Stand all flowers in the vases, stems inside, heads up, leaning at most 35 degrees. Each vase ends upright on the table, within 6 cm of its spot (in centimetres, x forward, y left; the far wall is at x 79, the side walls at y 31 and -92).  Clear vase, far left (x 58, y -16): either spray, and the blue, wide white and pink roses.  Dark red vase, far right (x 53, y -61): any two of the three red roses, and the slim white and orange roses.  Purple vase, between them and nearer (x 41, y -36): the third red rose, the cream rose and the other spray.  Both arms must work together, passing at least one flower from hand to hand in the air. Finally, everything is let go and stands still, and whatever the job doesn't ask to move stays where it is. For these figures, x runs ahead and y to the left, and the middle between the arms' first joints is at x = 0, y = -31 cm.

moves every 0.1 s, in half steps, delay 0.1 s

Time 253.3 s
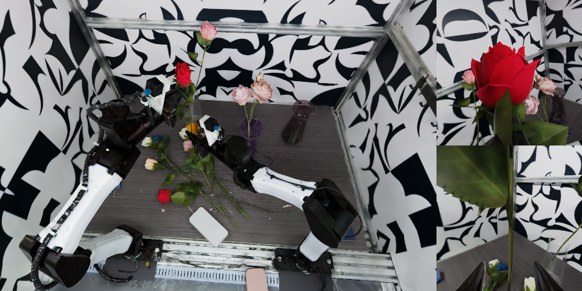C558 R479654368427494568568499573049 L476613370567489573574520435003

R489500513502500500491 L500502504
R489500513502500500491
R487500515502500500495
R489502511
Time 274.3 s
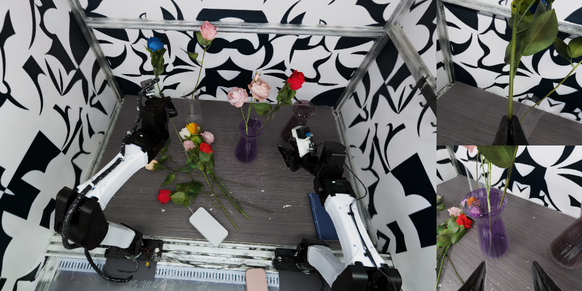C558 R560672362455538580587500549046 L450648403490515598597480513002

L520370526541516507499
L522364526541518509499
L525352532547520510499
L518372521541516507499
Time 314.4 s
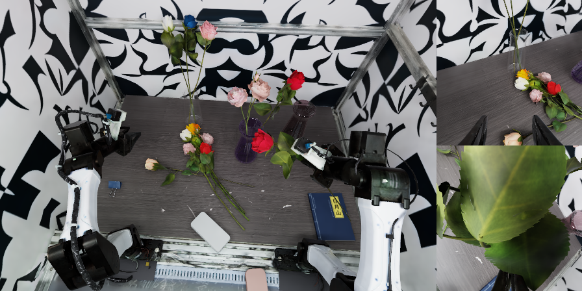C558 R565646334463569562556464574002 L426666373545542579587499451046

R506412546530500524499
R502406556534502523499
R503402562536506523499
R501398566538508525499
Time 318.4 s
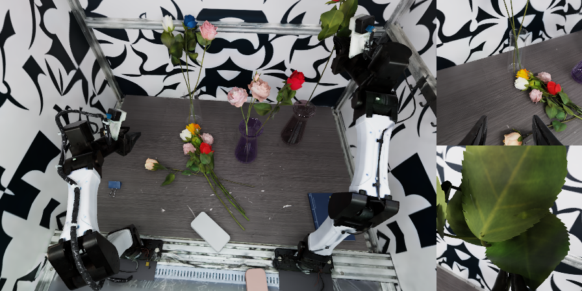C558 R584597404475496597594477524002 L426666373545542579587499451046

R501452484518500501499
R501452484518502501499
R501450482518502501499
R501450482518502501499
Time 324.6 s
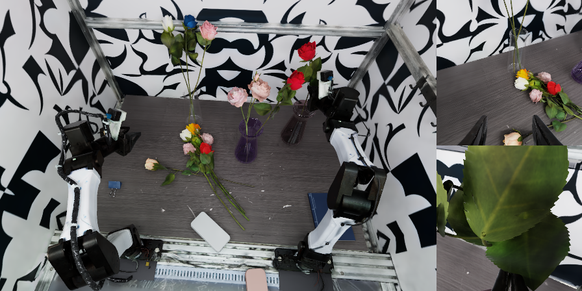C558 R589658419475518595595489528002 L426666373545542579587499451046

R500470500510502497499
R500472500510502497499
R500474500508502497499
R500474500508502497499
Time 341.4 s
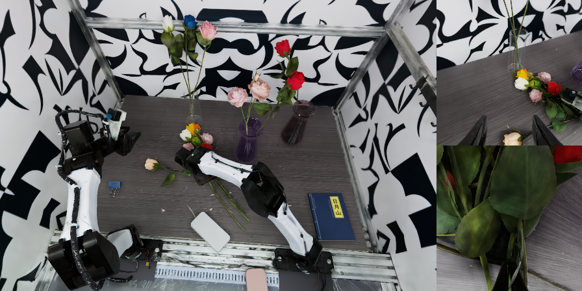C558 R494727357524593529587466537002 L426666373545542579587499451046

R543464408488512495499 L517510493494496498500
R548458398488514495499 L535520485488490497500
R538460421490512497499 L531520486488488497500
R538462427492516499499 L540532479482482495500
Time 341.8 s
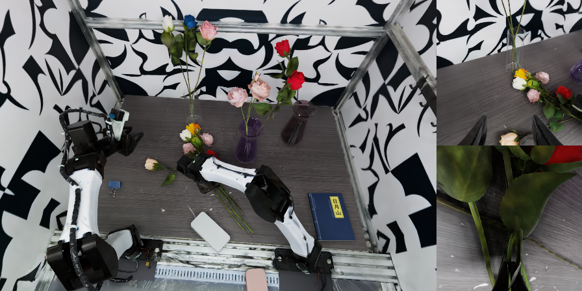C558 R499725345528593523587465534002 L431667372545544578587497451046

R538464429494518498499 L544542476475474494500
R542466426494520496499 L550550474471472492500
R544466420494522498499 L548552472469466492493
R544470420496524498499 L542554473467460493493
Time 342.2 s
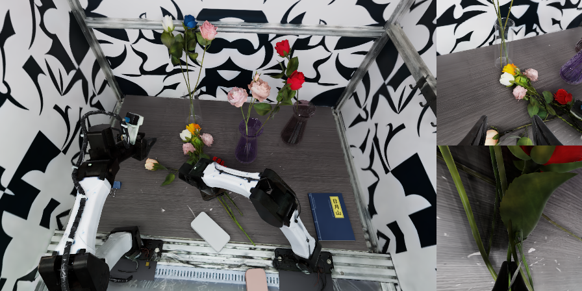C558 R502724336530594518590466527002 L441671368542550576590491456044

R548472420494526498499 L542558471465460493500
R548474420494528498499 L540560471463458495500
R550476420494530498499 L538560471465454495500
R552476420494528498499 L536558473465456495500
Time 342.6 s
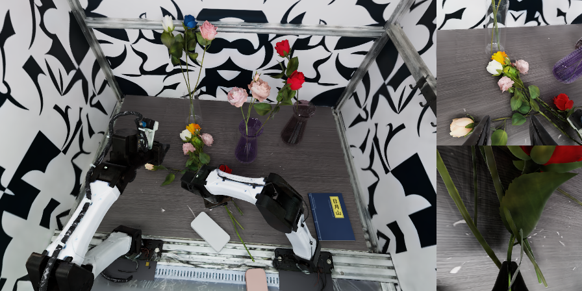C558 R507723326532594512593466516002 L454677363537560571593481468040

R552478420494530498499 L536560475465454495493
R554478419494532498499 L536558477466454497493
R554480421494532498499 L538546477470456496500
R556480419492534499499 L540536479474456496500
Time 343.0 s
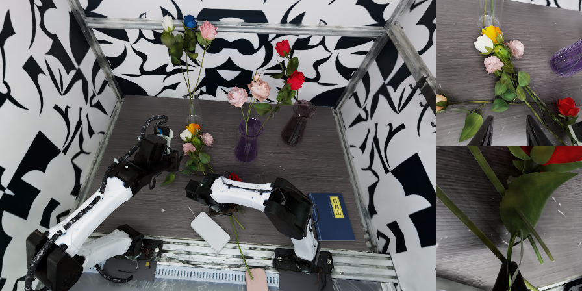C558 R513722317533594506594467503002 L465688357530572562595475484033

R558482419492536501499 L543530481475454494500
R558484421492536501499 L542530479476456496500
R555474429494534504499 L544534476474458496494
R547468438497532508499 L544536476474458496494
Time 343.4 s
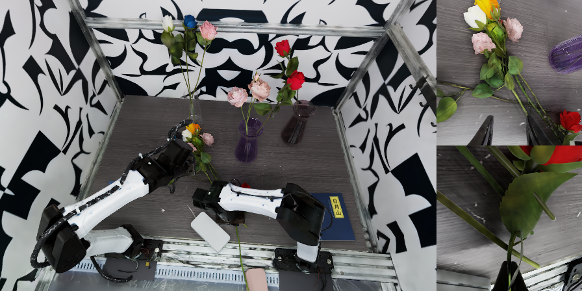C558 R519721307532595499594468488002 L476693353524580555596471501031

R542462447499528510499 L544536476476460498500
R537442465505522514499 L546540474474460498500
R533424481509516515499 L546542472474460500500
R533420491511510513499 L538540475476462502500
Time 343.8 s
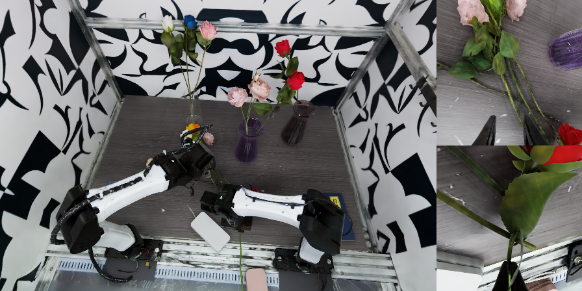C558 R521714303521598499595479476002 L488700349520586546593468519028

R542416503513506511499 L524544480478468506495
R543414517519504509499 L511548487479472510495
R544408529523502508499 L505552490479474514500
R540430525518502503499 L499540488485482513500
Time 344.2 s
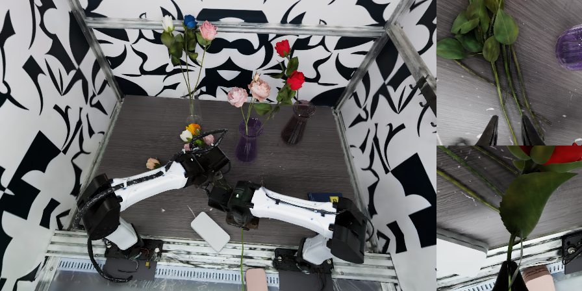C558 R523702305511599506595491471002 L494707348514591539590472534023

R551440532520500498499 L491536489487488513500
R561446537524498494499 L481532491489490515500
R570436549528498494499 L480536498489492517500
R557442540526496496499 L480532498491494517500
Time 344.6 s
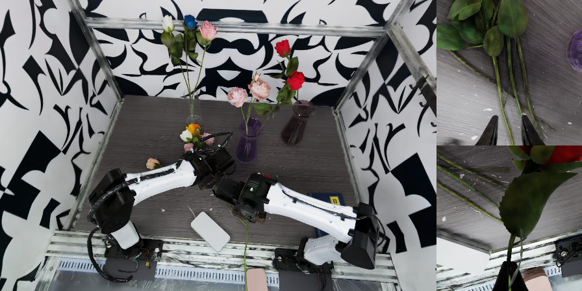C558 R529694310510598515594495467002 L495711347510593535589476539023

R559440541526496494499 L480522496493494515500
R562444545527494492499 L480510496497496512500
R568438553529496492499 L480506496497496510500
R560446545528494494499 L478506496497496510500
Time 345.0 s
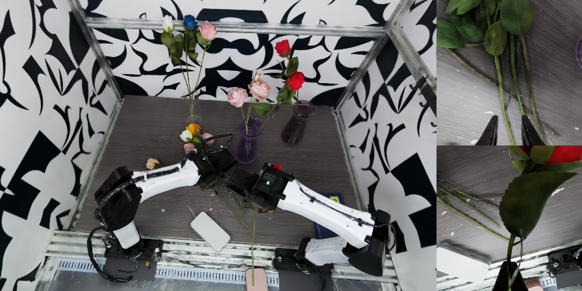C558 R536685319510596527594500465002 L495713347508594534589478540023

R560444543530494494499 L478506496497496510500
R562442547529494492499 L480506496497496510500
R565436557534496493499 L480506496497496510500
R554442548530494494499 L478506496497496510500
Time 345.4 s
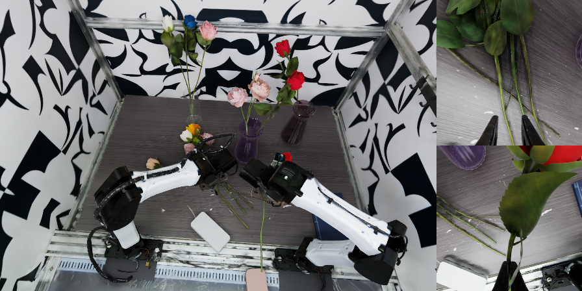C558 R543679325512593536593502464002 L495713347508594534589478540023

R552442548532494493499 L478506496497496510500
R550438552534494493499 L478506496497496510500
R555430562538494495499 L478506496497496510500
R544436553534494497499 L478506496497496510500
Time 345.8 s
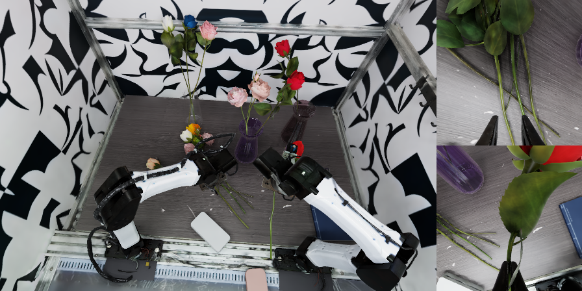C558 R551673331514588545593504464002 L495714347508594534589478540023

R540432553536494497499 L480506496499496510500
R541430557536494497499 L484504499499496508500
R547422564540494497499 L488502501500498506500
R540430555538494497499 L492502503502498506500
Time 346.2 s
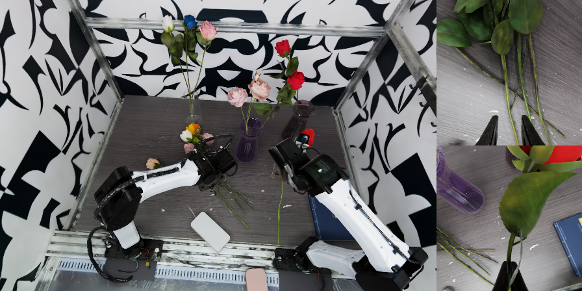C558 R558667339515582554593507464002 L493714346506595532589481541023

R536426555540492497499 L494500504
R537422557540492499499 L494500504
R541416565542494499499 L494500504
R531424556538494501499 L494500504
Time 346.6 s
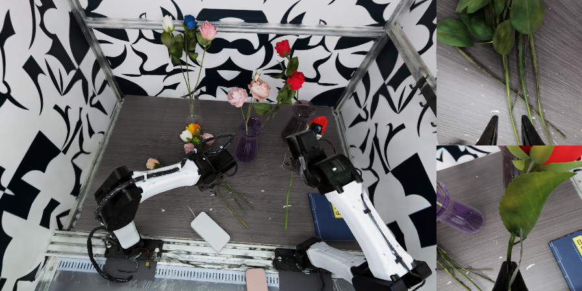C558 R567661346518575563593509463002 L493714346505595532589481541023

R525416556540490501499 L494500504
R527412558542490501499 L494500504
R535402565548492500499 L496500504
R527410556544492500499
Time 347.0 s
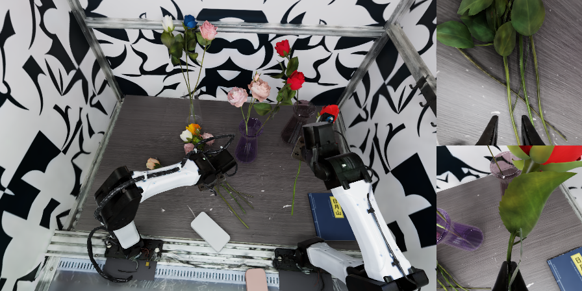C558 R573655353518568571592513464002 L493714347504594533589482541023

R521404559544488499499
R521398563546488498499
R528390570550488498499
R517404557544488499499
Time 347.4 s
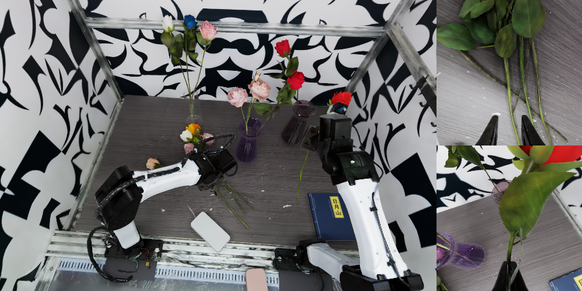C558 R579647361518559579592518466002 L493714347503594533589482541023

R507398558546484498499
R501388560550482496499
R504372570554482496499
R502386554548486496499
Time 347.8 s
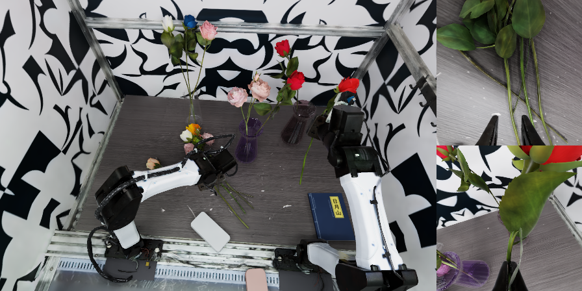C558 R582641369514549586593522472002 L493714347503594533589482541023

R496382552550484496499
R494376551552482496499
R497364558556480494499
R496376546550482494499
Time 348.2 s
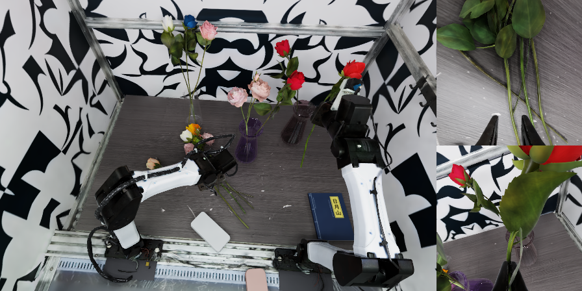C558 R584631379509536593594526481002 L493714347503594533589482541023

R494374545550482494499
R492368545552480494499
R494358551558480493499
R493376537552484492499
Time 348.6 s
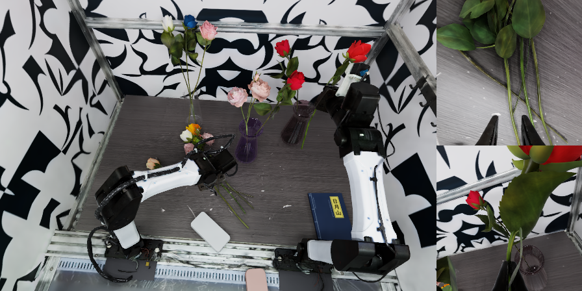C558 R584623387504525597595529489002 L493714347503594533589482541023

R495378537550484492499
R497372538552482492499
R501364544554484492499
R498386526546486492499
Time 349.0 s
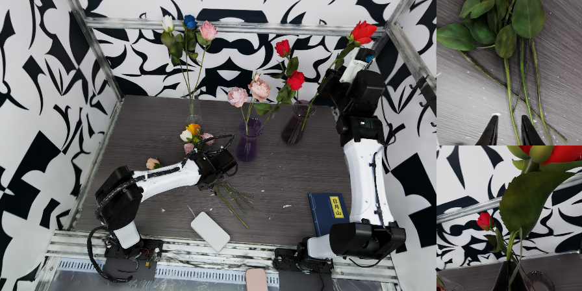C558 R586614396498512599595530498002 L493714347503594533589482541023

R498404520539488491499
R501416514536490493499
R507418517536492493499
R507426515532492493499
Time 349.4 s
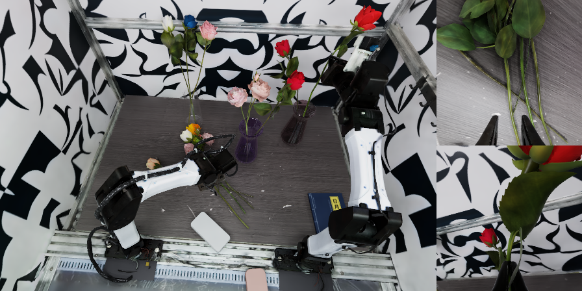C558 R587611402495505600596529503002 L493714347503594533589482541023

R503430508530494494499
R500432498528494494499
R498434494528496494499
R500438494528496494499
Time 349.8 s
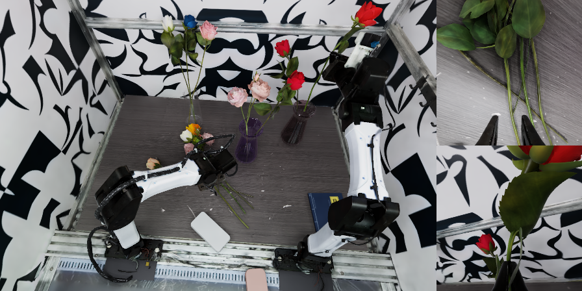C558 R589611406494503600595530505002 L493714347503594533589482541023

R502442496526496494499
R504446496524496494499
R502446494524498494499
R497442488523498492499
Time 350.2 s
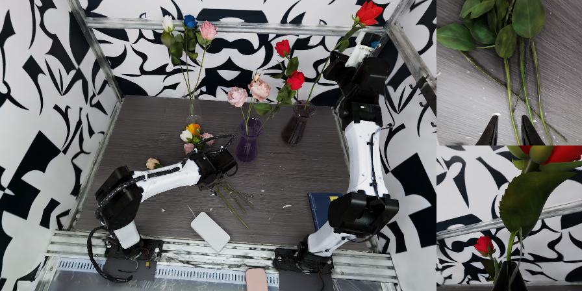C558 R590612408493503600595530506002 L493714347503594533589482541023

R495436484523498492499
R495436484523498492499
R495438482523498492499
R495438484523498492499
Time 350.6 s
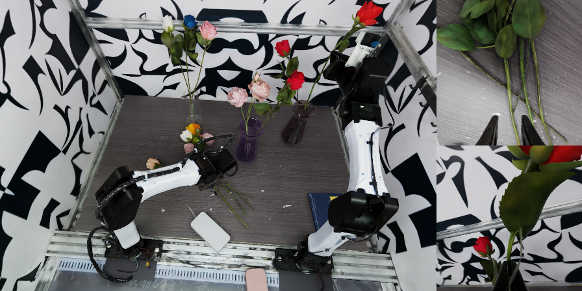C558 R590612408493502600595530506002 L493714347503594533589482541023

R495440484523498492499
R495440484521498492499
R495440484521498492499
R495442484522498494499
R495442484522498494499
R495444484522498494499
R495444484521498492499
R495444484521498492499
R495444484521498492499
R495444484521498492499
R495444484521498492499
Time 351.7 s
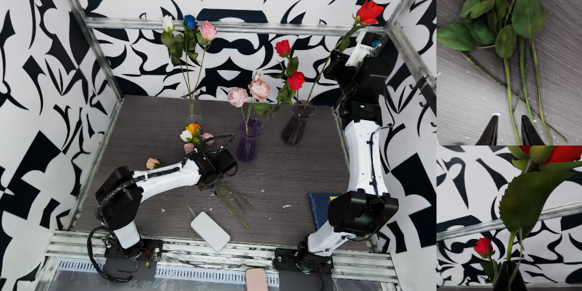C558 R590611408493501600595529506002 L493714347503594533589482541023

R495446484520498494499
R497454484518498495499
R497462486514498495499
R497468486510500497499
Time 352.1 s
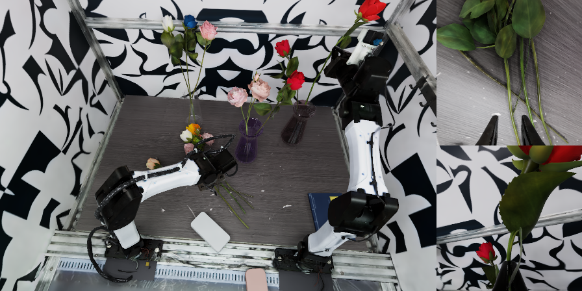C558 R590608408492496600596528508002 L493714347503594533589482541023

R497472486508500497499
R497474486508500497499
R497474486508500497499
R497474486508500497499
R497474486508500497499
R497484488508500497499 L497506514498496500500
R497498488508500497499 L494510527498492502500
R499524490 L491516543498488502493
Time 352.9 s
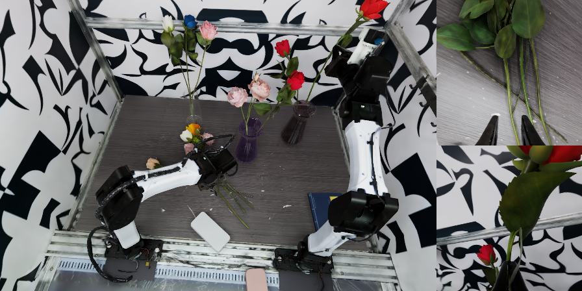C558 R590607408492494599596527509002 L493714348502594533589483542023

R499552492 L488522549496486504493
R500572496 L489522539496488504495
R502578498 L492522529496492504500
R500552496 L493514513
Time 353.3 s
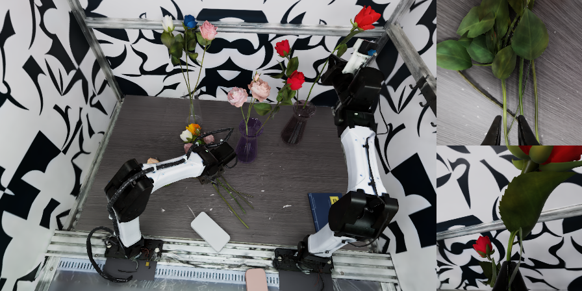C558 R590619408492496600596528509002 L491718355498595532586486548016

R500546494508500499499 L495512508
R499544490510500499499 L494514506498498502500
R499550490508500499499 L494516506
R500562494 L494518506496498504500
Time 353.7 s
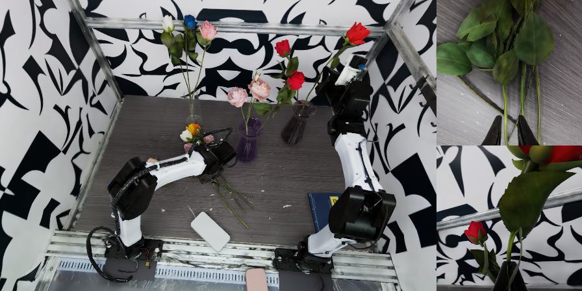C558 R590630408492496600596528509002 L491720356496595530586488549016

R500562494506500500499 L495518508
R500564496506500500499 L497516508498496502500
R502574502502500502499 L495516508496496502500
R505580510498500504499 L495518508
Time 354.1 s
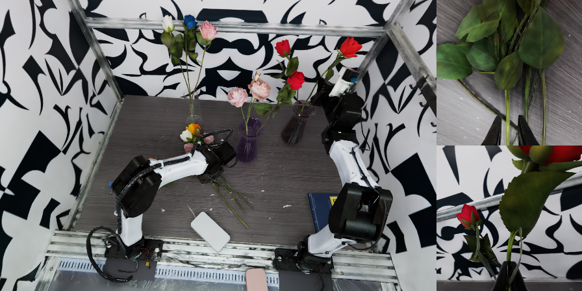C558 R590640407492494600596527509002 L490723356494596529586490550016

R507584513494500506499 L495516508496498502500
R512598523485500511499 L494518506496498504500
R514598527481500516499 L496518506
R514592527479500516499 L494518504496498502500
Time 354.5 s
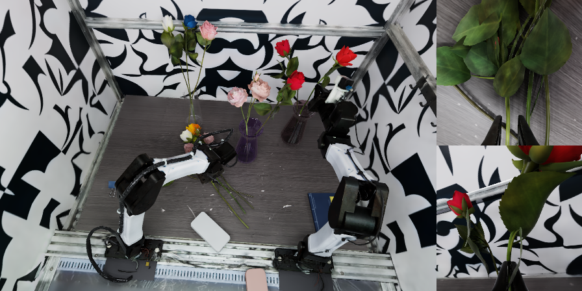C558 R591649410492497600595529508002 L490725357492596527586493551016

R509574517483500513499 L492512503
R507564513485500513499 L494512504498498502500
R507560511487500511499 L494516506496498502500
R507564511485498511499 L494518506
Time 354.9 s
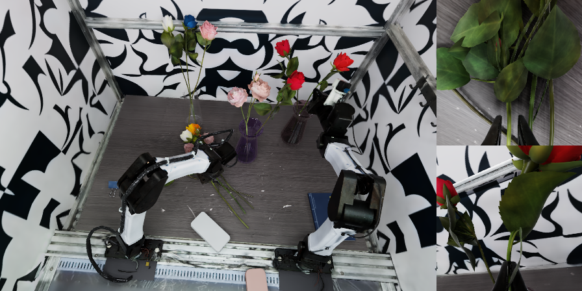C558 R593655412493501600594534507002 L489727358491596526585494552016

R507566513485500509499 L494516504496498502500
R507560509487500509499 L494512504
R503548508489500507499 L498508502
R502546506489500507499 L496510504498498502500
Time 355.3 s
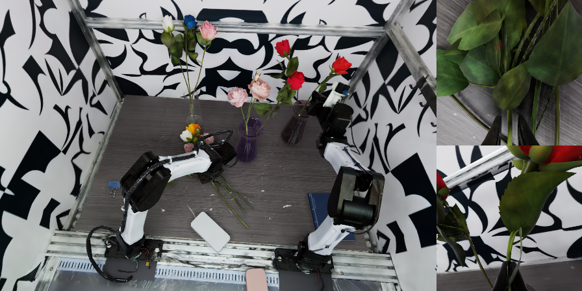C558 R593660413492504600593536505002 L489729358489596525585496553016

R502548506491500507499 L496514504
R502552506491500507499 L496516506496498502500
R502552504491500507499 L494514502
R502546502490500505499 L496508502
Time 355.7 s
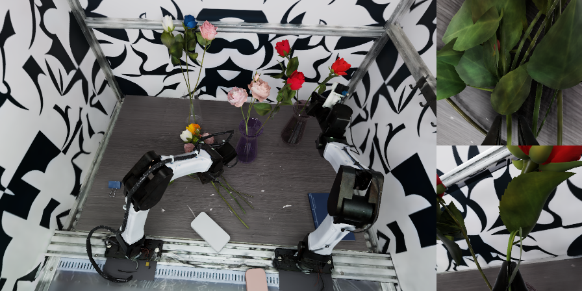C558 R594662414492505600593537505002 L489731359488596524585497553016

R502540500492500505499 L498506498
R502538500492500505499 L498506498
R500540500492500505499 L498506496
R500540500492500505499 L496506496
R500540500492500505499 L496506496
R500542500490500505499 L496506496
R500542500490500505499 L496506496
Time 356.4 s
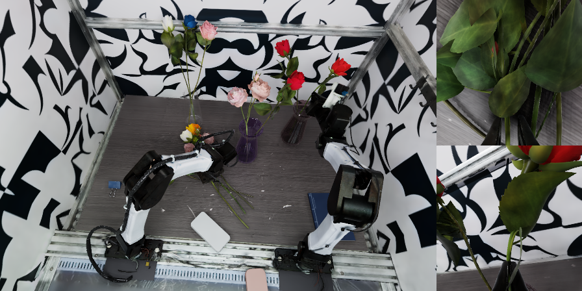C558 R594661414492505600593538505002 L489731359488596524585497553016

R500542500490500505499 L496506496
R500542500490500505499 L496506496
R500542500490500505499 L496506496
R500542500490500505499 L496506496
R500538502492500503499 L498506496
R500526502494500502499 L498506496
R500512500 L498506498
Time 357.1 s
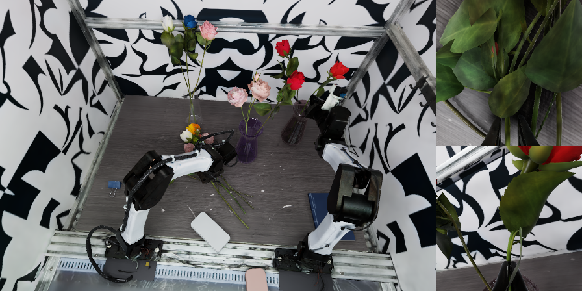C558 R594667414492509599592539504002 L489731359488596524585497553016

L498506496
L498506496
L498506496
L498506498
L498506496
L498506496
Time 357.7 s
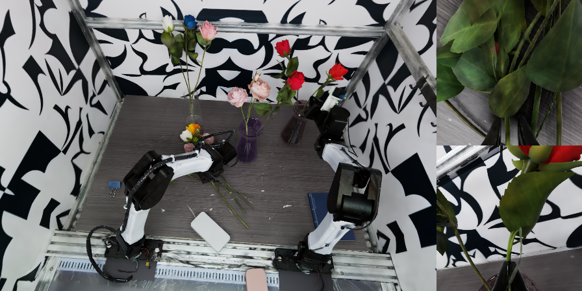C558 R594667414492509599592540503002 L489731359488596524585497553016

R500496500 L498506496
R500496500 L498506496
R500496500 L498506498
R500496500 L498504498
R500496500 L498504496
R500496500 L498504498
R500496500500498500540 L498506496498500502485
R500496500500498500540 L498506498498500502485
R500496500500500500531 L500504500
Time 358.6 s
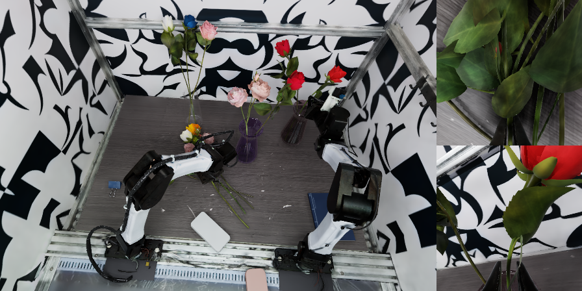C558 R594667414492509599592540504040 L489731359487596524585498553003

R500496500500500500506 L502504500
R500496500 L502504500
R500496500 L502504500
L502504500
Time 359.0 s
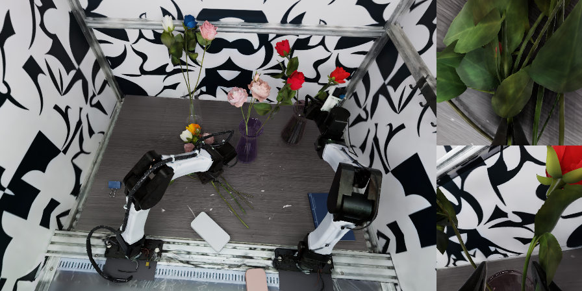C558 R594667414492509599592540504045 L489731359487596524585498553003

R500496500 L502504500
R502494478 L505502492498500498499
R502490454 L511498483
R504486425 L516492473494502496499
R505468409 L521486462492500495499
R501462418506498498500 L525482456490502495499
R500468424506498498500 L537470439487504491499
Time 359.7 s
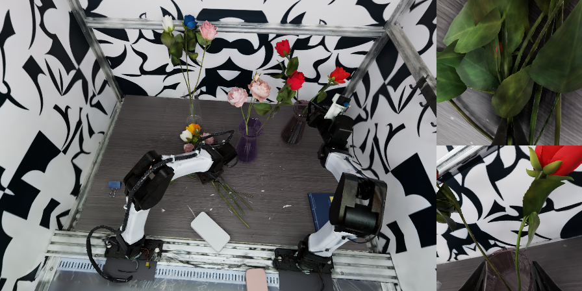C558 R596666402493510599592540503045 L489731357487596523584498555003

R498482430 L542456426483504489499
R496496450 L545444414483506489499
R496496472 L545434404483506489499
R495500490 L534438419485506491499
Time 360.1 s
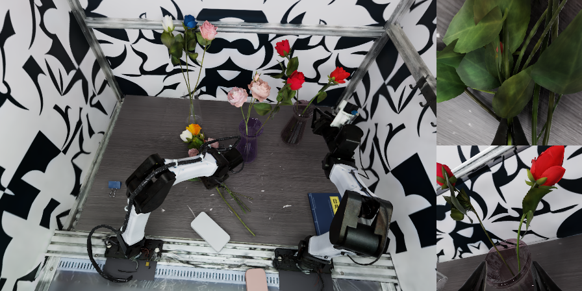C558 R596663393493507599592539504045 L495728348490598517585499553003

R496506494 L532440421489504491499
R498506494 L534440425493504491499
R498506494 L531442431495504490499
R498506494 L536444425495506490499
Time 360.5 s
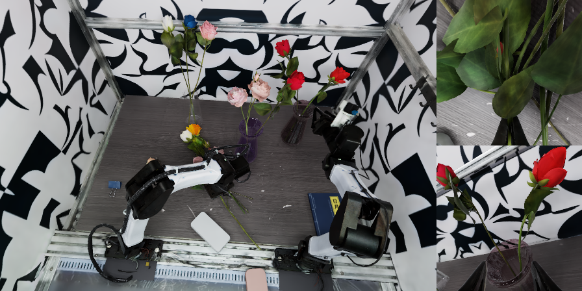C558 R596663393492507599592539505045 L500725336491599511587502550003

R498506494 L536446423497506490499
R498504494 L533448433499506490499
R498506494 L534450427499508490499
R498504496 L536450425499508490499
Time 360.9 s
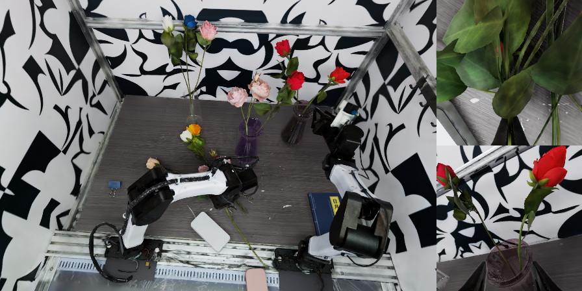C558 R596663393492507599592540504045 L504724325492599509589503546003

R498504496 L533452433501506490499
R498504496 L532454427499510490499
R498504496 L530456423499510490499
R498504496 L527456432499510490499
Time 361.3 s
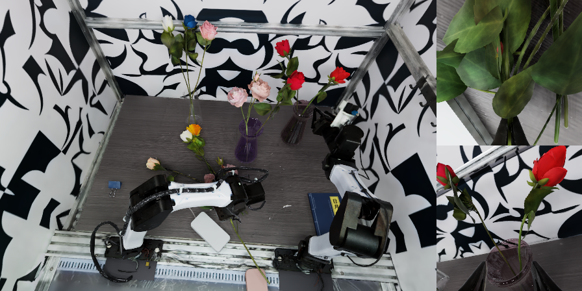C558 R596663393492507599592540504045 L509723314493599508591503541003

R498504496 L526456424499516490499
R498502496 L524458420497522490499
L519458430497522492499
L518458424497528492499
